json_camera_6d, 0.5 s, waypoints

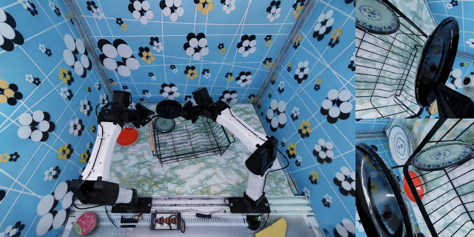R 17 -25 802, -65 9 75, 55 75 38, 5. L -135 -13 736, 56 -2 83, 43 -85 -31, 36. Camera 882, -1 -64 -77
{"right": {"position": [0.017, -0.025, 0.802], "rotation": [0.528, -0.657, 0.538, 0.546, 0.748, 0.379], "gripper": 0.005}, "left": {"position": [-0.135, -0.013, 0.736], "rotation": [-0.708, -0.531, 0.466, 0.433, -0.847, -0.307], "gripper": 0.036}}

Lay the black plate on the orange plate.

{"right": {"position": [0.017, -0.025, 0.802], "rotation": [0.528, -0.657, 0.538, 0.546, 0.748, 0.379], "gripper": 0.000}, "left": {"position": [-0.100, -0.015, 0.778], "rotation": [-0.705, -0.567, 0.427, 0.493, -0.824, -0.280], "gripper": 0.036}}
